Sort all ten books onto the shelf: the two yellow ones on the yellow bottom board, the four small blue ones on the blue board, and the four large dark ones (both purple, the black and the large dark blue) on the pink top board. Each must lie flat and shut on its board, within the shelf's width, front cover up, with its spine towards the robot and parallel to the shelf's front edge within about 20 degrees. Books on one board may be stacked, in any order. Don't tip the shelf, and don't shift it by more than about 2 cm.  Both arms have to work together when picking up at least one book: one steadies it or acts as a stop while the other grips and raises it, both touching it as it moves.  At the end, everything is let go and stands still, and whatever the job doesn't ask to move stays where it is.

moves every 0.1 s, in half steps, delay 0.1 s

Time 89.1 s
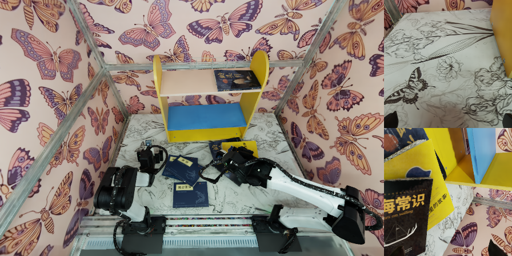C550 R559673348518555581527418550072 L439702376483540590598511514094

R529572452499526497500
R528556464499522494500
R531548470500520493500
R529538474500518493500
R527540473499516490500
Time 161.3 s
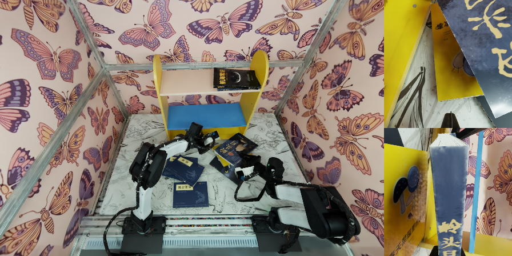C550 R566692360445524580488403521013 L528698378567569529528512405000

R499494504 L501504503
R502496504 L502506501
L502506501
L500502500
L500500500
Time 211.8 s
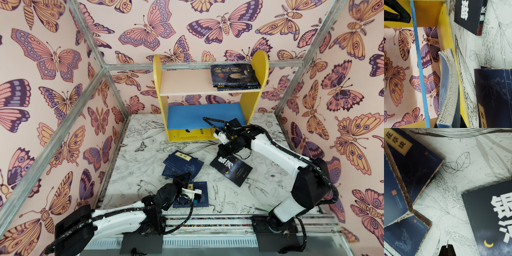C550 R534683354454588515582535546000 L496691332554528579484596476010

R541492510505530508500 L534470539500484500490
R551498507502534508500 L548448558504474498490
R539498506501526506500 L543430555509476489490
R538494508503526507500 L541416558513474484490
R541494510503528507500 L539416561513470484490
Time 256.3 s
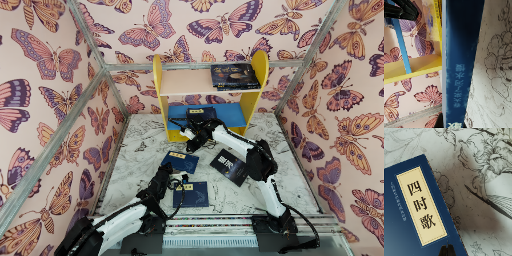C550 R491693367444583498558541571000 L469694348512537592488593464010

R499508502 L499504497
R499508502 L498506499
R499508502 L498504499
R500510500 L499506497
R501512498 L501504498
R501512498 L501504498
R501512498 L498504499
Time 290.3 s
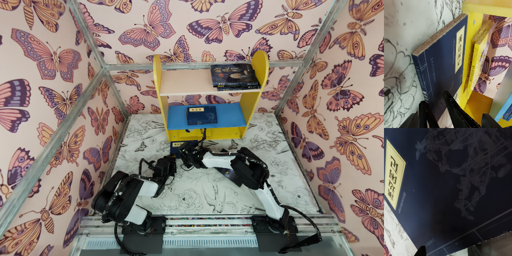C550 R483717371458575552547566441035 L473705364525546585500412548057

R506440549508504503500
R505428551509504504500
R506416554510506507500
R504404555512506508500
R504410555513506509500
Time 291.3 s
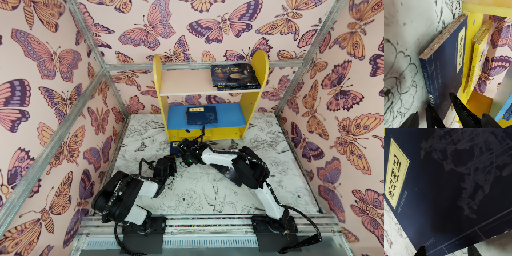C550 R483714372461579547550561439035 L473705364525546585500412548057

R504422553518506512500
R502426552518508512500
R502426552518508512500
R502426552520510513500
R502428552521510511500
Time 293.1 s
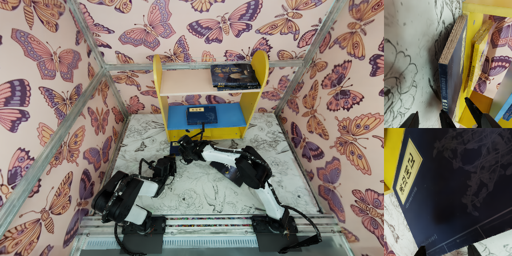C550 R483709372460580545551560439035 L473705364525546585500412548057

R503432547520510513500
R503432547520510513500 L498506506
R503432547520510513500 L495514511
R503432547520510513500 L496514517
R503432547520510513500 L502504523
R503432547520510513500 L507492533507504497500
R503432547520510513500 L509488544508506495500
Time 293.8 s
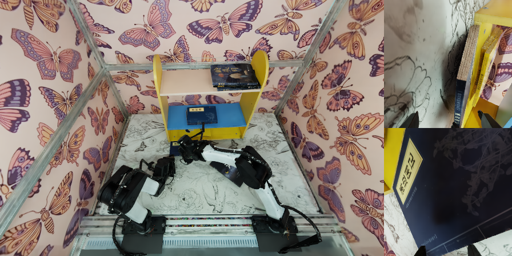C550 R483709372460580545551560439035 L471710364522550584499414551057

R503432547520510513500 L513486554509506497500
R503432547520510513500 L514486555508506498500
R503432547520510513500 L515488553508508498500
R503432547520510513500 L514488552508508498500
R503432547520510513500 L512490544506508499500
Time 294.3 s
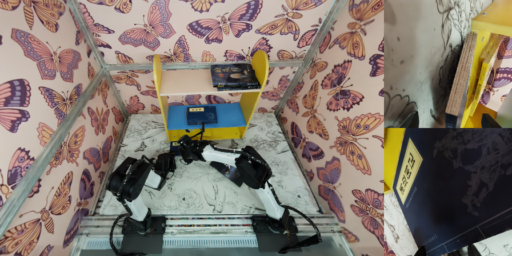C550 R483709372460580545551560439035 L471712373521549585498414550057

R503432547520510513500 L512488536506508499500
R503432547520510513500 L514496523506508499460
R503432547520510513500 L511508512504508501460
R503432547520510513500 L512508508504506501462
R503432547520510513500 L512494508506506499482
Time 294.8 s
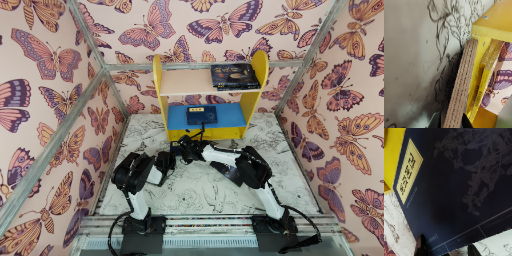C550 R483708372460580546551561439035 L471713377522547585499413549017

R502438544520508510500 L509502504499504497485
R503468533513506506500 L508530491487504498490
R501492520509506504500 L509532489484506499491
R501506510509506504500 L509532489484506499491
R501498503509506504500 L510520485484506499491
R501490498509506504500 L510510480484506499491
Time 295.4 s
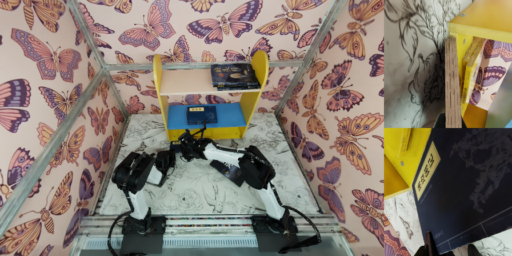C550 R483703375458576549548565441035 L471709379522540589498409542010

R502474494509506501500 L509496475486504500491
R503462488509506501500 L508484469486504500491
R512456467507506500500 L507474464494504501491
R523452446504506501500 L511464462503506502491
R536464423 L514456464514508500491
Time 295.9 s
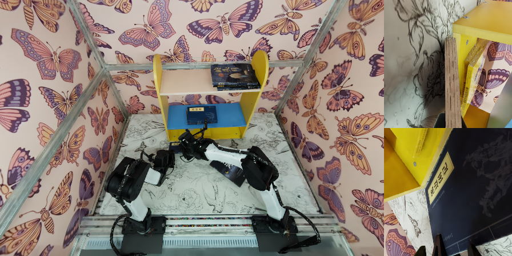C550 R485697375458572555545569443035 L470707376521546586498412548010

R536476401 L510446473522506500491
R529490397493496500500 L506438483529504500491
R509500413491492499500 L506438494529502500491
R512504431490492501500 L506438506527500499491
R517508444490492501500 L505438515527498499491
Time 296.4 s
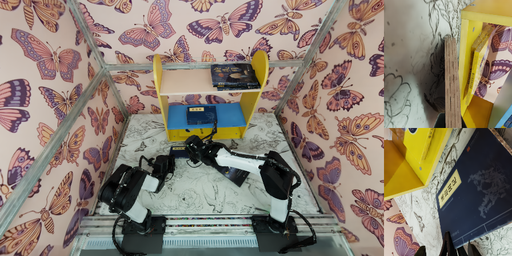C550 R494689366460570559543571444035 L472707368524546585500412548010

R526512445489492498500 L503438517525498498491
R519508448491492499500 L503440517525500498491
R515506452490492501500 L502442516525500498491
R512512456491492499500 L503448514523500498491
R513514458489492498500 L502462511516498498491
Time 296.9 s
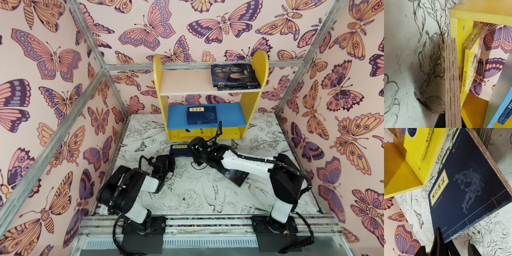C550 R499687363460570559542571444035 L472703369524541588500409542010

R510516459489490498500 L501478506510500499491
R510516459489490498500 L501490503
R510516456489490498500
R501518458489488498500
R496520459489488498500 L500504500
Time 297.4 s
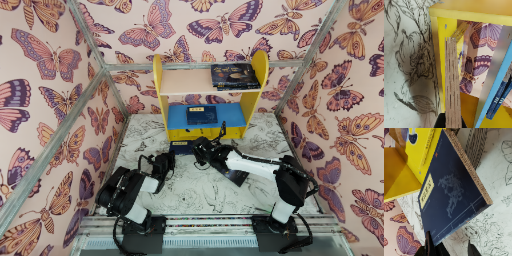C550 R502686362461570560541572444035 L472699370524535590500407536010

R493522460488488497500 L500506500
R493524460488488497500 L500506500
R493524460488488497500 L500506500
R493524460488488497500 L501504498
R492522464489490498500 L501504498
R495516471491492499500 L501504498
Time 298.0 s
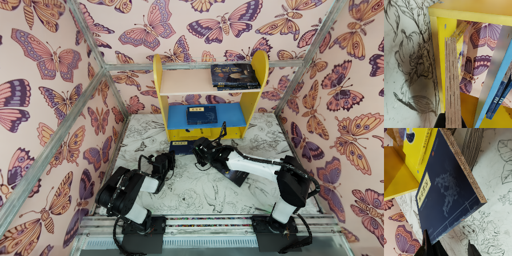C550 R503687361460571559542571443035 L472699371524535590500407536010

R495512478494494498500 L501504498
R495506485 L503504499
R497502493 L503504499
L501504498
L501504498
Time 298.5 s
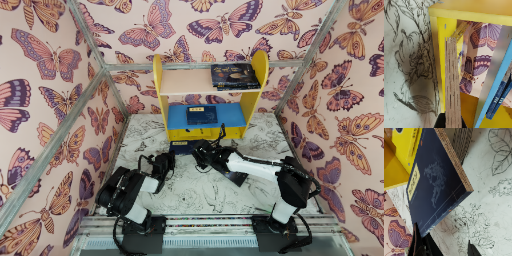C550 R502688357459573555545569443035 L472699371524535590500407536010

L500504500
L500504500
hold
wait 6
R527504489502502497500
R554508476503506495500
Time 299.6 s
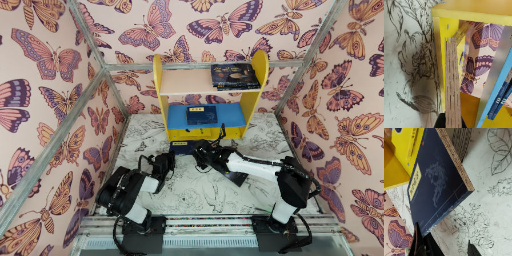C550 R503689357459573554544568442035 L472699370524536590500407537010

R578510465505508492500
R559502479506506494500
R555504481508508495500
R562514478507508493500
R578524468507510490500
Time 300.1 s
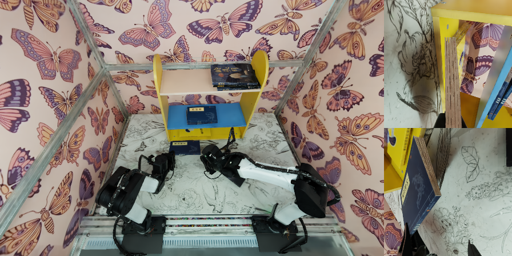C550 R514689351463573557545568442035 L472699370524536590500407537010

R576518468507508490500 L516476487503498499491
R568516473507508493500 L529454474
R565520473507508493500 L538432463507496500491
R549522480505508492500 L522440474507492500491
R545522479505508492500 L515448481503488502491
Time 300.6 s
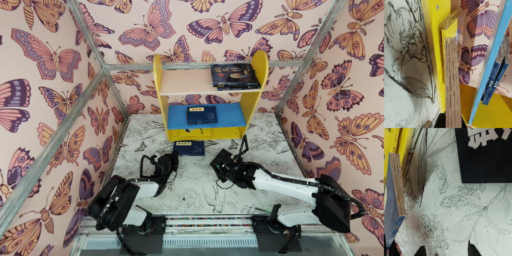C550 R529692343468573560546568443035 L479692366528533590501406534010

R546524480504508493500 L517450485501486503491
R558532473504508491500 L524434482503486502491
R545524482503508492500 L517440489504488501491
R544524481503508492500 L513440499503486502491
R549528477504508491500 L514442504502486504491
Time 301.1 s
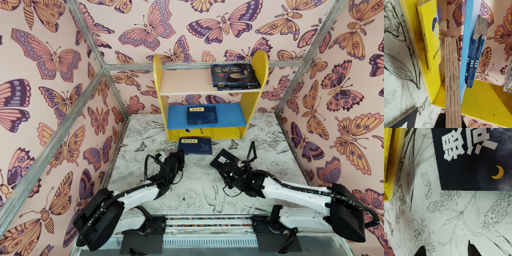C550 R536695338471572563546568443035 L487681362528530591501405531010

R561536468503508488500 L523428505505486503491
R550530478502508489500 L517436504506488502491
R544528483502508489500 L513434513506486502491
R540534486500508488500 L515436521504486501491
R545540482500506488500 L525424528506488502491
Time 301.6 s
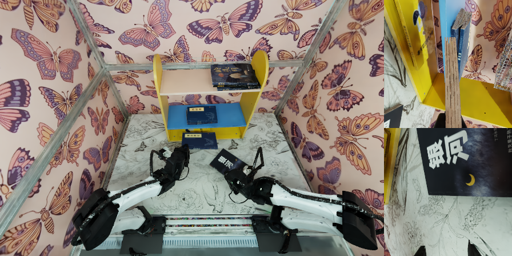C550 R544698333473571565545569444035 L493670363525528593501404528010

R538534486500506488500 L519440522504490501491
R528532494499506490500 L515448531503490502491
R518534498499504490500 L513454542504490505491
R517540499498504492500 L520448554504490505491
R513544502500504493500 L511460567505492503491
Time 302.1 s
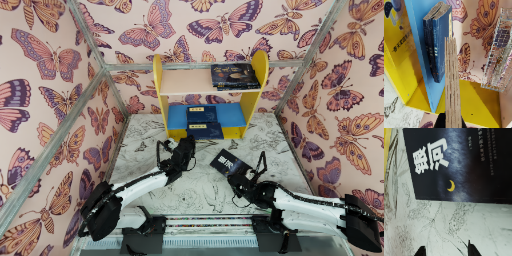C550 R548702330475571566546568443035 L500660369523525594500403526010

R508540503502504494500 L496474579505492503491
R504538505 L488490588503494502491
R503532507 L494494589
R505530508 L501486589507502497491
R505528508 L503478590509504497491
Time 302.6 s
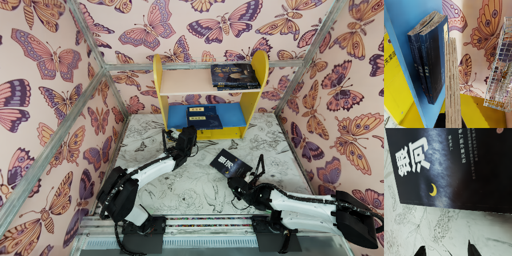C550 R549709329477573565548566442035 L501660386518528594503404528010

R506522506 L502472566510504495491
R506520506 L502476566510504495491
R506520506 L503480572510504495491
R508522505 L503482583510502495491
R509526504 L499498583509502497491
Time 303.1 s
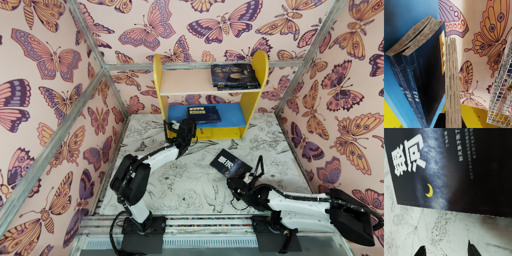C550 R548711330476572565547567443035 L501663401519528594502404528010

R509528504 L497510577509502497491
R509524504 L499498552511502498491
R509518504 L502500542512502496491
R507510504 L500512533510502499491
R509512504 L499518528503500499514
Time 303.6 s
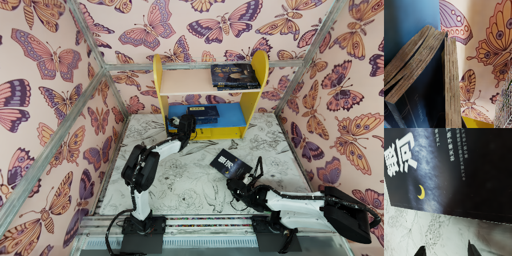C550 R548714330476572565547567443035 L501668413520526594500404527010

R509512504 L495524523494500501509
R511512502 L493518514477500502522
R506506502 L494506513462500499514
R503502502 L495500508467498500509
L494512501473498501500
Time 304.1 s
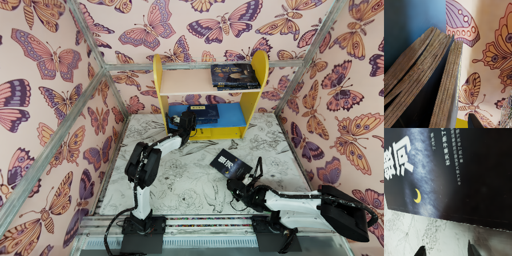C550 R549715330478572566548567443035 L501668417521532593499405533033

L494538462473498504500
L493542431471500505500
L494528410475500502500
L493506419482498502500
L496498426486498503500
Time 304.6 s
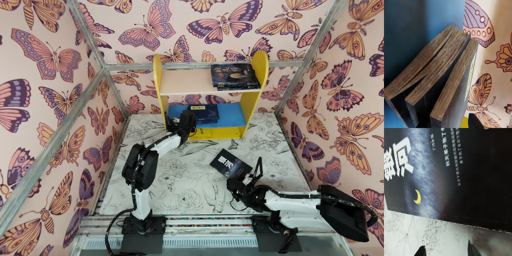C550 R549715330479572566548567443035 L501671411521543588499410545034

L492496440491496503500
L483504441491494503500
L482504447492494505500
L482502455494494506500
L483502460494494506500
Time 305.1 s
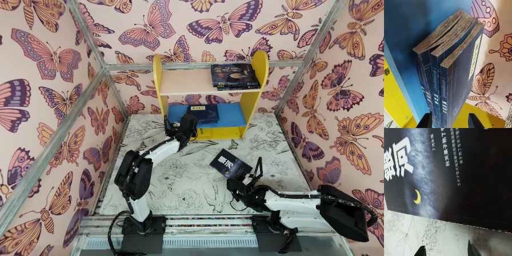C550 R549715330479572566548567443035 L502669401523546586499412547034

L482504465494494506500
L482506465494494506500
L481506466494494506500
L484506466494494506500
L483506472494494506500
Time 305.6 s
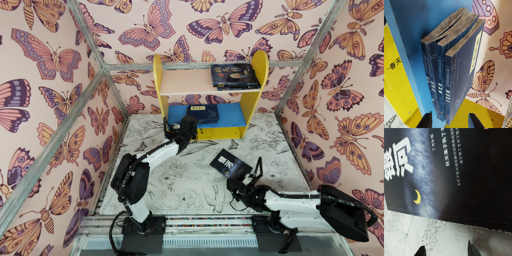C550 R549715330479572566548567443035 L502668397523546586498412548034

L482508476494494506500
L482510481494494506500
L482512484496494507500
L482510484496494507500
L482510484496494507500
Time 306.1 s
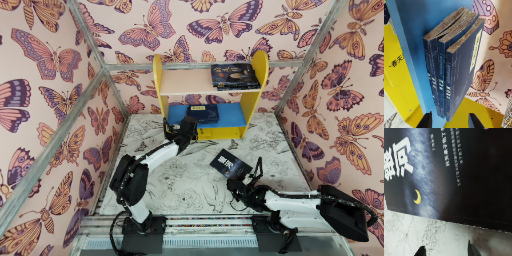C550 R549715330479572566548567443035 L502668396523546586498412548034

L485506486497496505500
L491502492
L495504497
L498504499
L500504500
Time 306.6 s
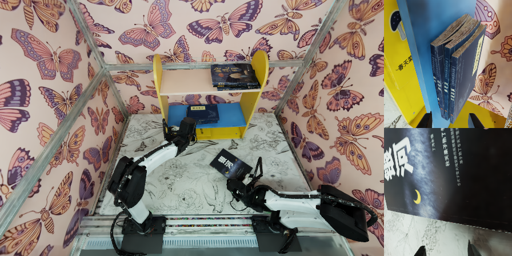C550 R549715330479572566548567443035 L500668394520548586499413549034

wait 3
R506500506
R513502513499498502500
R517502518
R517502518499494502500
R513498516499492504500
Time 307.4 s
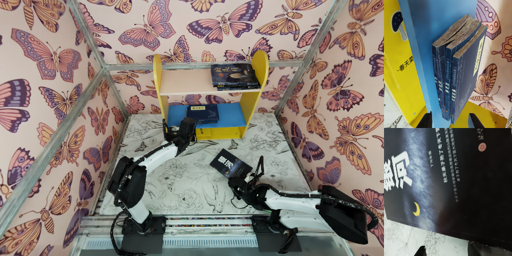C550 R552715333481573566547566441035 L500668394520548585499413549034

R514496519500494507500
R514494519501496510500 L525516488500502500507
R511494519501496510500 L548530474502504501507
R511494519501496510500 L566542464503506502500
R503494514502496508500 L550532478
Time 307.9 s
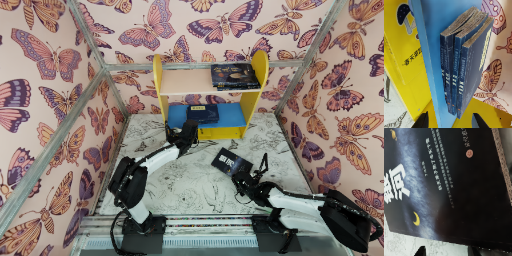C550 R557715337481573565544566439035 L505671390522549585502413550040

R503492517502496508500 L546534485506500499507
R504492519501496510500 L549536484506498499507
R511492527502500511500 L557544478507500500500
R503490521502498511500 L550536482
R500490522502496511500 L547536483506500499507
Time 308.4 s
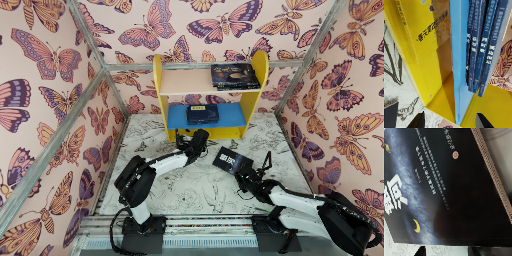C550 R561715340481574565539566436035 L517679383526548584506413548047

R501492524502496511500 L549534484507498500507
R506490530502498511500 L557540478507500500500
R497488527505496510500 L548538481
R495484530507496512500 L546538480504500501507
R496480536507496512500 L548538481506498499507
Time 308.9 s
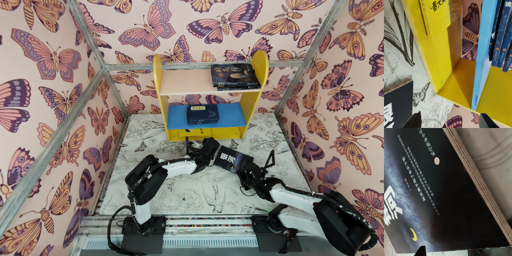C550 R565717343481575563535565433035 L528685376529547584509412546054

R502482542507500512500 L557544478507500500500
R497482534505498510500 L548538481
R494482534507496512500 L550532482506500499500
R496482536507498512500 L553526485508498495500
R499482542507498512500 L563530481509498497500
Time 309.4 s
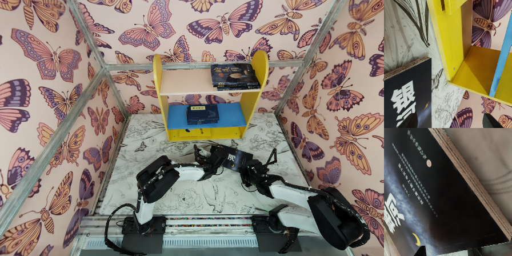C550 R568717348480575563530566431035 L538694370531546583512411545059

R496482536506498509500 L555522486508498495500
R494484532506496509500 L551514488508500495500
R491484528507494507500 L543506497508498495500
R494484527507494507500 L540508500508496495500
R494484524507494507500 L534512499505496496500
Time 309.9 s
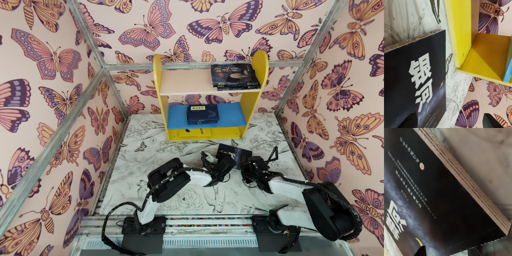C550 R569717352480575563526566429035 L547700365533544583513410542059

R492486523507494507500 L532514495505498496500
R493486522507494504500 L528510497505498496500
R491486521507494504500 L525506502505498496500
R492486519507494504500 L522504503504496498500
R494486517507494504500 L522504503
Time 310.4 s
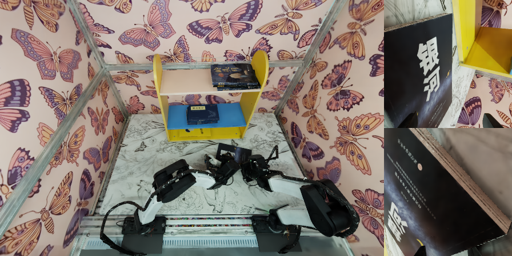C550 R570717354478575563525566430035 L551703362534543583514410541059

R494486517507494504500 L519504503
R494488517507494504500 L512506503
R494492520507494504500 L506508506
R494492517507494504500 L505506508
R493492514505494503500 L505506508
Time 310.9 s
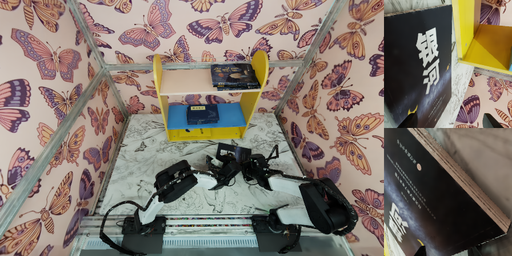C550 R570717355477574563525567430035 L553703362535542584512409541059

R492492509505494503500 L505506508
R492492509505496503500 L503506507
R492492509505496503500 L502504504
R493492507503496502500
R493492507503496502500
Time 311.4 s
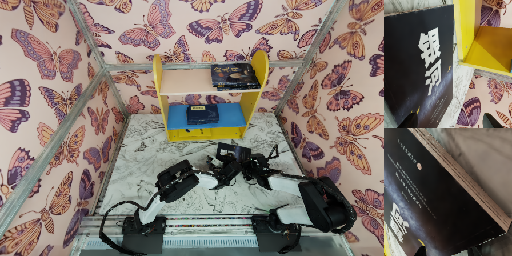C550 R570717356477574563525567430035 L554704363533542584512409540059

R494492506
R496492507
R497492505
R498492506
R499494504
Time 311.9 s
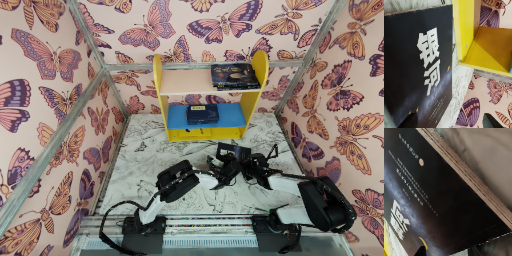C550 R569716356475573563526568431035 L554703363533542585512409540059

R499494504
R499494504
R499496504
R501496503
R501496503
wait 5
R502500501
R502502501
R499504504
R500504507
R501506513500494500500
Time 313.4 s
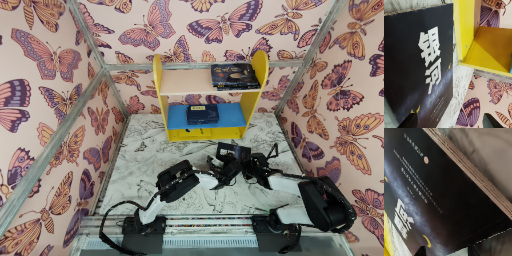C550 R569716357475572564525569432035 L554703363533542585512409540059

R502508518498486499500
R503508521498480499500
R499508521498474499500
R495510516497472501500
R493512514497470501500
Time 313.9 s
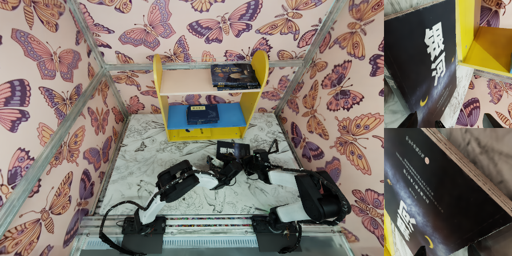C550 R571715363471572564529570435035 L554703363533542585512409540059

R492512512496468499500
R491514511494468501500
R490514508493470500500
R491518503490470501500
R488520500490476501500
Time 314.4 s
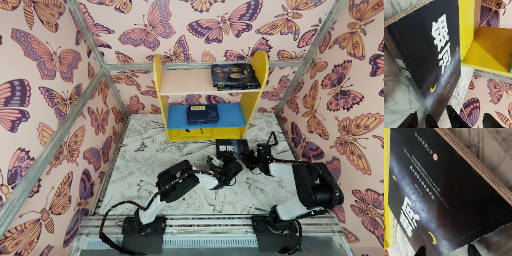C550 R572714370463570561538572442035 L554703363533542585512409540059

R489522498487484501500
R487522494487488501500
R489522495487492501500
R489522498489494502500
R491520503492494502500
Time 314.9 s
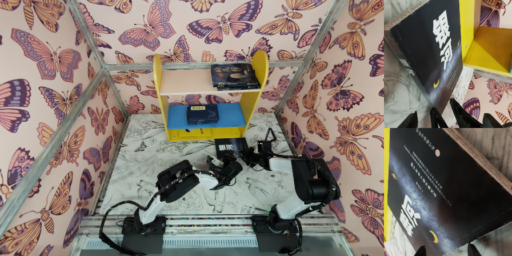C550 R572714372459571557542570443035 L554703363533542585512409540059

R492512509494496501500
R492506512
R492504512
R492502512
R492502512
